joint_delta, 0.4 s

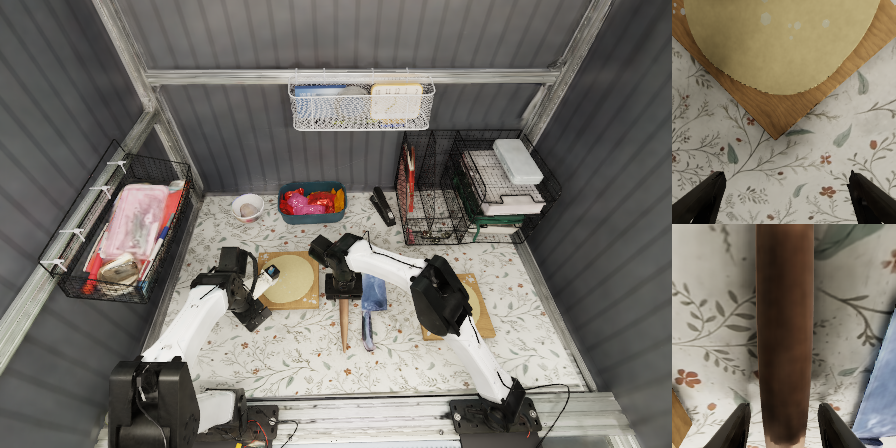R joints 48 137 115 -68 1 50, 306 39 20, -1 -1 -100, -3 -100 1, 45. L joints -3 73 47 -47 -1 44, 259 294 81, 28 -1 -96, -69 -70 -19, 88. Camera -117 65 882, 63 -1 -77, -2 -100 -1

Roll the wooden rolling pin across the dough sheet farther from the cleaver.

R499494496501497499474
